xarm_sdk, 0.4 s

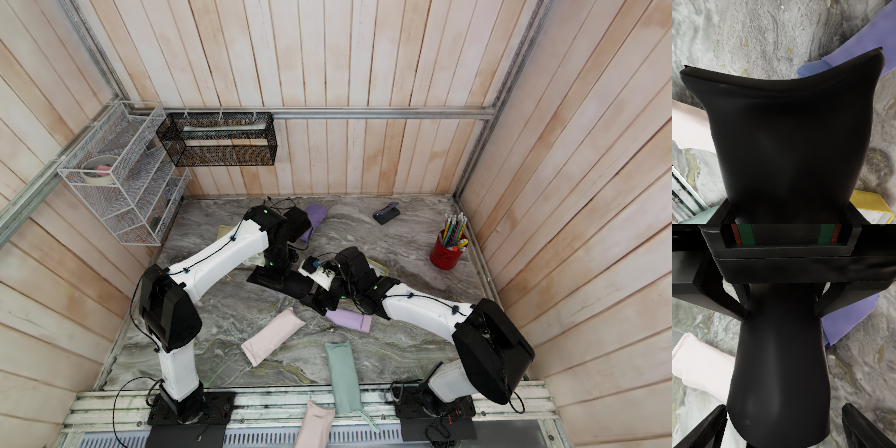R 258 9 144, 28 79 -54, 94 -35 -2, 79. L 286 95 153, 3 9 -100, 94 -34 0, 56. Camera -122 -52 880, 64 -2 -77, -2 -100 0
right.set_servo_cartesian([257.8, 8.9, 144.1, -178.1, -57.1, 68.0])
right.set_gripper_position(710)
left.set_servo_cartesian([285.7, 94.6, 153.3, -179.9, -5.2, 70.0])
left.set_gripper_position(502)

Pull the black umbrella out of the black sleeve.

right.set_servo_cartesian([257.3, 10.0, 144.6, -178.2, -57.2, 68.2])
right.set_gripper_position(353)
left.set_servo_cartesian([286.1, 94.3, 153.3, -180.0, -5.1, 70.0])
left.set_gripper_position(435)
